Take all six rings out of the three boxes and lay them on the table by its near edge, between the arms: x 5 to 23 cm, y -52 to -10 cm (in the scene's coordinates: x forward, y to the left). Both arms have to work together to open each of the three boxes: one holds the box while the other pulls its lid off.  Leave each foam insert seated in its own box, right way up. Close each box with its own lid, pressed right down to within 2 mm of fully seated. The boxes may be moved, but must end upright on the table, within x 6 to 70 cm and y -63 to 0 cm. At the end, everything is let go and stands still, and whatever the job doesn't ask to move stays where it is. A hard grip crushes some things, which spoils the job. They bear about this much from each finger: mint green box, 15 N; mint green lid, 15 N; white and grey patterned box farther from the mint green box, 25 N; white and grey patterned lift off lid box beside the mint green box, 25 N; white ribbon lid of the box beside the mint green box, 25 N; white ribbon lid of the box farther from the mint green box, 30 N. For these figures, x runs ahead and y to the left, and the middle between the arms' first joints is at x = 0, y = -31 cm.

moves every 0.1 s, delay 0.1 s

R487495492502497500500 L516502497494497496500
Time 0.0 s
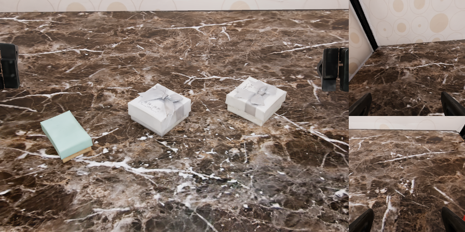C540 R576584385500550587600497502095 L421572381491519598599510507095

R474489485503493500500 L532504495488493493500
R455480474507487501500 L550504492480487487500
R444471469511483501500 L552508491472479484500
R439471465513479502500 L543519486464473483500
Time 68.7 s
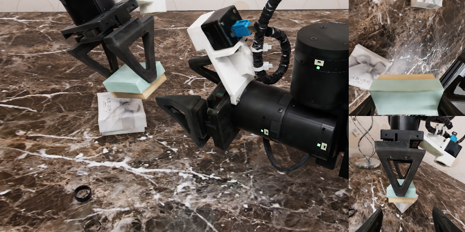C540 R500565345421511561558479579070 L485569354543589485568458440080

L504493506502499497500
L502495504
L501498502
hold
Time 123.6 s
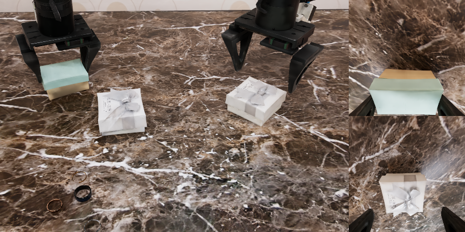C540 R537582372500600499575499434095 L448591388491599507587504548080

L501508499497502487500
L503508500496502491500
L504509499494502495500
L505510500493502498500
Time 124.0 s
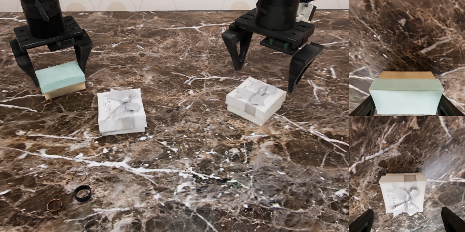C540 R537582372500600499575499434095 L446592388499600505588499548080

L504513500491502499500
L504516498491501500500
L503516495492501500500
L502513494493500499500
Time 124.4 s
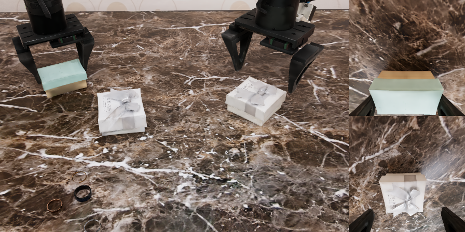C540 R537582372500600499575499434095 L447592389499600502588500547080

L503511496495500499500
L503511497495500499500
L503511497495500499500
L503510497496500499500
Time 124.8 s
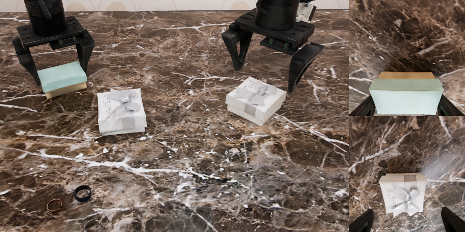C540 R537582372500600499575499434095 L447593389499600500588501547080

L502508497497500499500
L501505498
L501505498
L501505498
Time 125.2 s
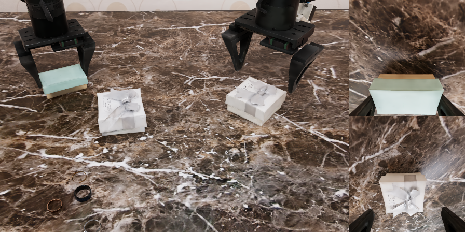C540 R537582372500600499575499434095 L447594389499600499588502547080

L501505498
L501505498
R497507500 L500503498499500500514
R494514501 L500501498499500500514
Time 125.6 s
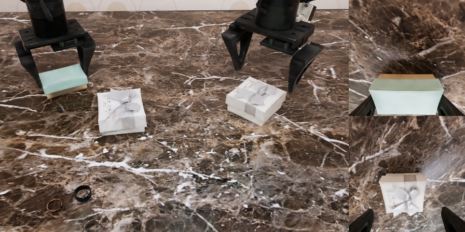C540 R537582372500600499575499434095 L447595388500600498588501547086

R494523500 L500487499500500500509
R497530499 L499470500
R500528498 L501461499
R500523501 L504457496503500501500
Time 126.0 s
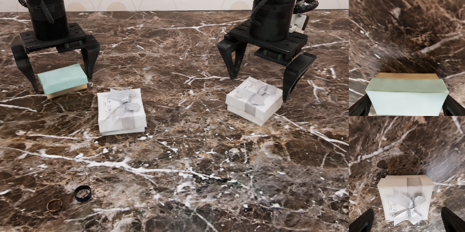C540 R535589372501600498576498435095 L448593388500600494588502547094

R499514502 L514455479
R500508501 L523451466504500500500
R500506500 L538448453507501500500
R501505498 L545452446508501500500
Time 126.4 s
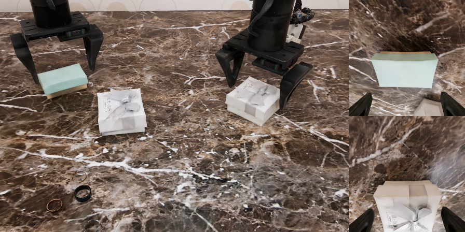C540 R535591373500600499576499435095 L452586382500600494589503546094

R502505498 L540462454517507499500
R502505497 L532471465526513497500
R502505497 L523476480534518496500
R501504498 L523474495541520494500
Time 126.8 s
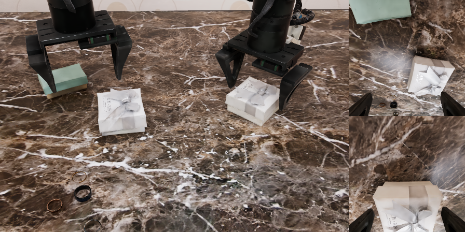C540 R535592372500600499576499435095 L466579362501600503595498533094

L524473505544522494500
L526473508546524493500
L529472509546525493500
L529470510547525492500
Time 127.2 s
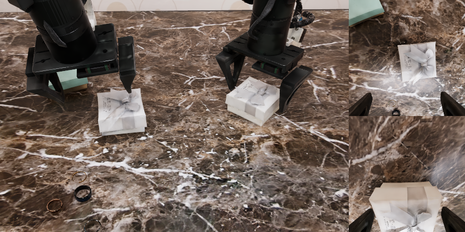C540 R535592372500600499575499434095 L472577354512592536599487501094

L530466511548525491500
L531463510548525490500
L533459510548525489500
L535456509548525488500
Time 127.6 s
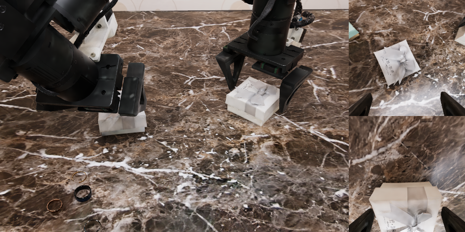C540 R535592372500600499575499434095 L479578350531575559594488467094

L537453507548525487500
L538450504549525486500
L541446501549526484500
L544443497549527483500
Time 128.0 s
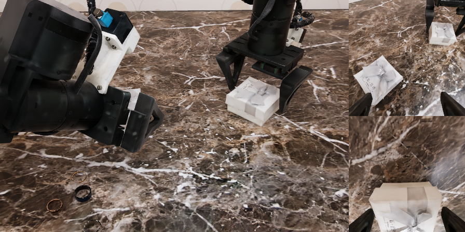C540 R535592372500600499575499434095 L486578348549555568582498442094

L544442495545526483500
L543437492542524482500
L532436495534517482500
L520441497525510483500
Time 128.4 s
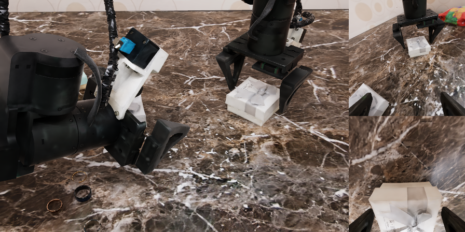C540 R535592372500600499575499434095 L497576347568533565564515425094

L509450498518505485500
L504461498513502488500
L502469498509501490500
L501473498508501491500
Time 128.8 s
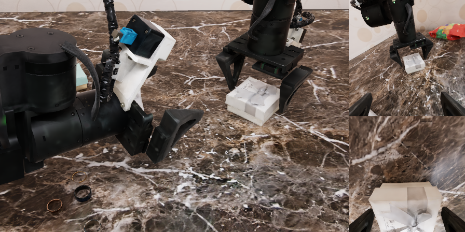C540 R535592372500600499575499434095 L501569346574520564561520423094

L500477499506500492500
L500479499505500493500
L500484500503500495500
L500491500502500497500
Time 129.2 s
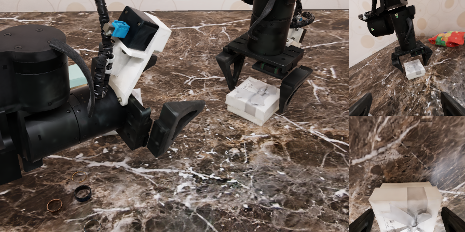C540 R535592372500600499575499434095 L501564346576512564561520424094

hold
L500503501
L500504500
L500505500
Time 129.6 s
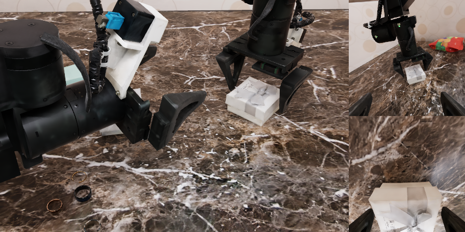C540 R535592372500600499575499434095 L501562346576509564562520424094

L500505500
L500505500
L500505500
L500504500
L499503500
L499502500
L499502500
hold
